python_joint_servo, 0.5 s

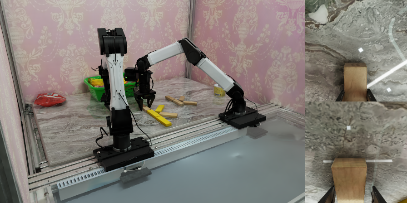R joints 46 140 117 -66 0 46, 326 32 13, -1 -1 -100, -1 -100 1, 48. L joints -14 108 63 -30 6 19, 360 193 18, 22 -16 -96, -57 -82 0, 24. Camera -706 584 492, 81 -47 -36, -50 -86 -1
right.servo_j([0.801, 2.444, 2.035, -1.159, -0.003, 0.802])
right.gripper.move(0.048)
left.servo_j([-0.250, 1.877, 1.099, -0.529, 0.102, 0.331])
left.gripper.move(0.024)

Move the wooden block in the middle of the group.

right.servo_j([0.783, 2.345, 2.074, -1.285, -0.001, 0.783])
right.gripper.move(0.053)
left.servo_j([-0.302, 1.767, 1.174, -0.714, 0.076, 0.253])
left.gripper.move(0.012)
